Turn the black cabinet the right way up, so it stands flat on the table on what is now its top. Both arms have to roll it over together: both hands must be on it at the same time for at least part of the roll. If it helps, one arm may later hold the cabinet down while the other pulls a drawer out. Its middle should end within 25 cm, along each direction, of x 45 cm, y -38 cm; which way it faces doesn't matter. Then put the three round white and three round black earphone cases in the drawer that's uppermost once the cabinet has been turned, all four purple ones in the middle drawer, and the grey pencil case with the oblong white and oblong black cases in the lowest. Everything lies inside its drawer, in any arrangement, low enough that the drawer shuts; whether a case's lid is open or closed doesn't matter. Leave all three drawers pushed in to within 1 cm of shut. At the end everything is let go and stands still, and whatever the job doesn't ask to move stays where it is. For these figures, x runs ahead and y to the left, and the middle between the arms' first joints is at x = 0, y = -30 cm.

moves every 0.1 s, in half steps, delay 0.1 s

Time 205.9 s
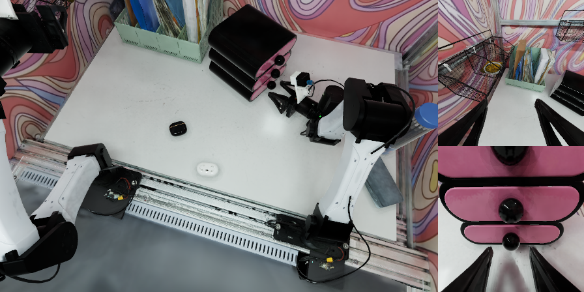C567 R545666377428513568568502573055 L416578354504528596600500496072

R479500527
R490498515500502500468
R495498512500500500468
R494498508502500499483
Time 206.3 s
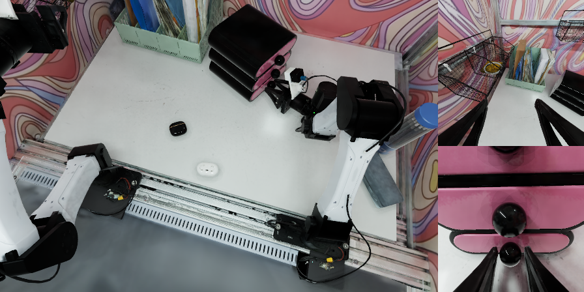C567 R542666380428514568569502573035 L416578354504528596600500496072

R494498508502500499493
R494498508502500499493
R494498508502498499493
R517498487495498491490
R540500465487498485490
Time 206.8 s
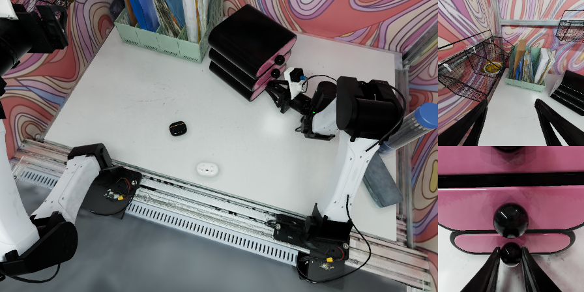C567 R542666380428514568569503573030 L416578354504528596600500496072

R554502449484500480490
R568504432478500475490
R573504429475498472490
R561504436478498473490
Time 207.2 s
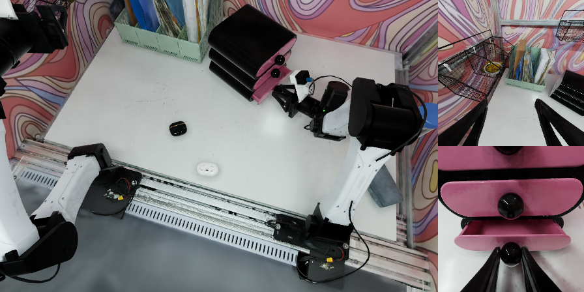C567 R548667374429525566569503573030 L416578354504528596600500496072

R562504434477498471490
R565504431478498469490
R560504435479498471490
R561502432478496469490
